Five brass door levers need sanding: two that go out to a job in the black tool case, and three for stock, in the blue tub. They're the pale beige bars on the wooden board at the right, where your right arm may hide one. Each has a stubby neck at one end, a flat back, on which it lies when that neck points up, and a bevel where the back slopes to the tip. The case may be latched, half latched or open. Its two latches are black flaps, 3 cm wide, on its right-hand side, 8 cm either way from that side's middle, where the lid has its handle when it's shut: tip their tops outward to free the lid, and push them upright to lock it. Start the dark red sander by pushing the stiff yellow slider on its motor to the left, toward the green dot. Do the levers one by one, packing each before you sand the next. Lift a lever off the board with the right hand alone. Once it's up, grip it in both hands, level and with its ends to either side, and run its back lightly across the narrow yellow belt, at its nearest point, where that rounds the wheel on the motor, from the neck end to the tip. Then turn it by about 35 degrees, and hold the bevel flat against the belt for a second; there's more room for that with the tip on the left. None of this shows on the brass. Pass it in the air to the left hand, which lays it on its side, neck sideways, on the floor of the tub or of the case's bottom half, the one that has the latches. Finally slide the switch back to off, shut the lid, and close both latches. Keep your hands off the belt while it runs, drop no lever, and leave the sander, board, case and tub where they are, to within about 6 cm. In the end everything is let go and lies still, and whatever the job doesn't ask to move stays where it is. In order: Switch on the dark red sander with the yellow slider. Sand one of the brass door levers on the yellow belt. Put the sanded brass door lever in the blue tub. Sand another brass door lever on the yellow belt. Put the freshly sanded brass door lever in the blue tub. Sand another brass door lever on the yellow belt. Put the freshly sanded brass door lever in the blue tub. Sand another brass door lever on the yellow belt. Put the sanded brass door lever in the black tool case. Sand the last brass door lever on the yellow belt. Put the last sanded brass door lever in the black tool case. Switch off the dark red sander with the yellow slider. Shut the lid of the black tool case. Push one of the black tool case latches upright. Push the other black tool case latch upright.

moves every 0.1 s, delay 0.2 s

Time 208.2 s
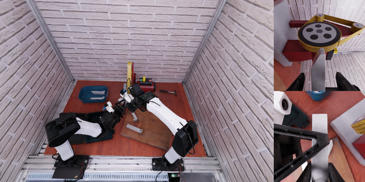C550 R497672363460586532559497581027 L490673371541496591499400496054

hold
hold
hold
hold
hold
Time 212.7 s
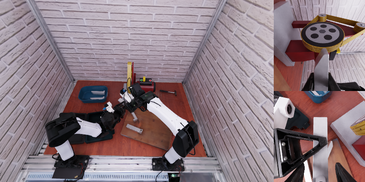C550 R497671363458585533559498581051 L490675371541498591501400498019

R501505499 L500493500502500498490
R501504499 L500493500502500498490
R507499489496498500500 L500493500502500498490
R512493478494495500500 L500494500
R518496466493493501500 L500495500
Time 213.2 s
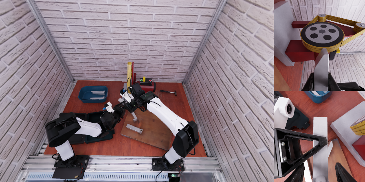C550 R497671363458585533559498581052 L490674371541498591500400497019

R522499457494491501500 L500497500
R522507454494490501500 L500498500
R522521455494489499500 L494500503498499500490
R519531454494488498500 L486502509495497502490
R519537454494488498500 L479504512492495502490
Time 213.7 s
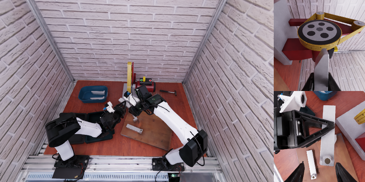C550 R502668354454584529555501584052 L491673371542496591499400496019

R512527468496491499500 L484504508493496502490
R510526476498492500500 L482509508489497503490
R510530480498492501500 L478514511486496505490
R514540476497491500500 L471515515483495505490
R510530482498493501500 L479513511486496504490
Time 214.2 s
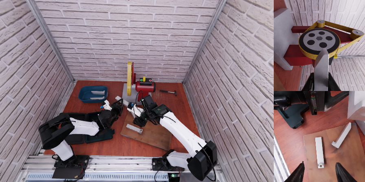C550 R509678339451585519544506589052 L484672375537501593500400501019

R508529485499492502500 L479515511484497504490
R508531486499492502500 L476516513481497505490
R509534484498492501500 L474514514481496504490
R508530485498493501500 L468512516480494504490
R505524488499493502500 L468515515478494505490
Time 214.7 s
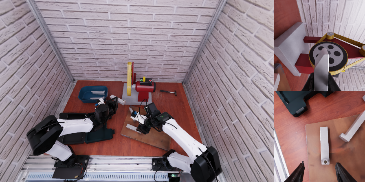C550 R514691333450586513538508592052 L472675381528518594505402517019

R504518491500495502500 L472518512479495505490
R502512492499496501500 L469518512479495505490
R500507494499497501500 L467518511477495505490
R500505495 L470516509479495504490
R501506494 L468515510479494504490
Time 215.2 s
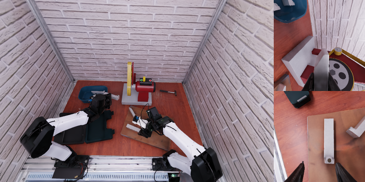C550 R516698330449585510534509594052 L460677389518537591507407537019

R501507494 L467520509477494505490
R501507493 L470524508478495505490
R502506494 L467527509476494506490
R501504496 L466530507475494506490
R500501498 L470527506476495505490
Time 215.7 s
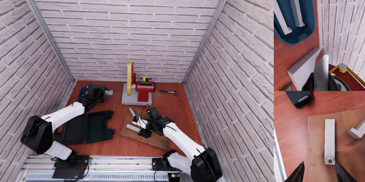C550 R516698330448585510533509594052 L447676396509552585506414551019

R501501498 L466527506476494505490
R501501498 L465529505475494506490
L469528503477495506490
L467530502476494506490
L465532501474494506490
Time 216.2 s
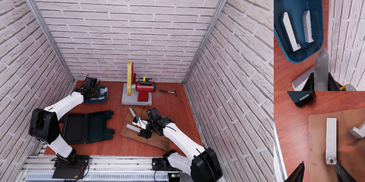C550 R516699329448585509532510594052 L434680403499568573504427568019

L467530501475495506490
L464532500475494506490
L465533496473494506490
L467532495474494505490
L469531493475495505490
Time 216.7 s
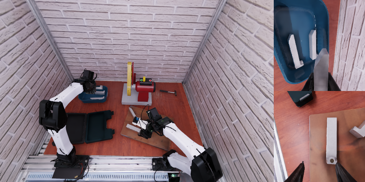C550 R516699329448585508532510594052 L420686412488582557501443582019

L473529487476495505490
L477527485478496505490
L481524483480496504490
L483522481481497504490
L485520480483497504490
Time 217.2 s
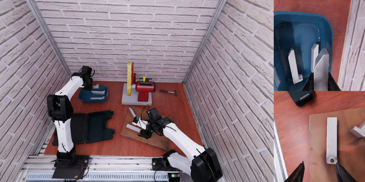C550 R516699329448585508532511594052 L411692418482589542497456590019

L486519481484497504490
L487519481485497504490
L486519483485497504490
L485519483485497504490
L485519483485497504490
